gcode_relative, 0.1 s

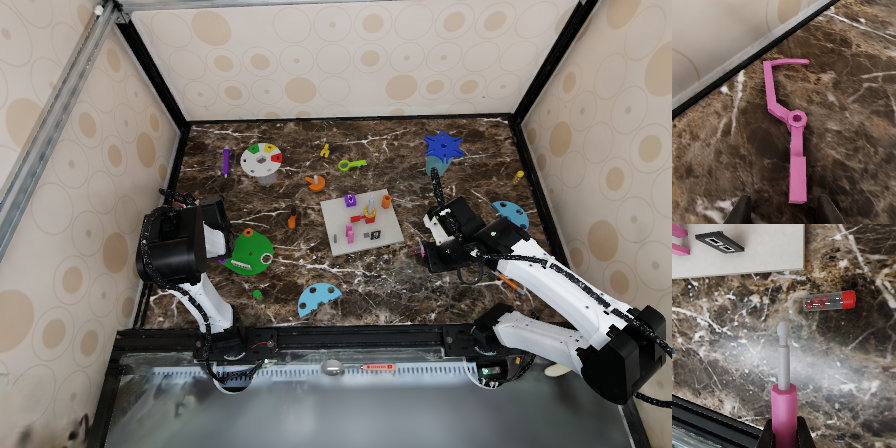R 169 -169 121, 20 29 -94, 19 -95 -25, 12. L 349 440 18, 59 55 -59, 68 -74 -1, 40. Camera -150 43 923, 47 1 -88, -2 -100 -2

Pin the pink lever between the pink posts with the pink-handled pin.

T1 G91 G1 X0.0 Y0.0 Z0.0 A0.0 B0.0 C0.0 S0.0
T2 G91 G1 X1.6 Y1.4 Z-1.4 A0.0 B0.0 C0.0 S38.9
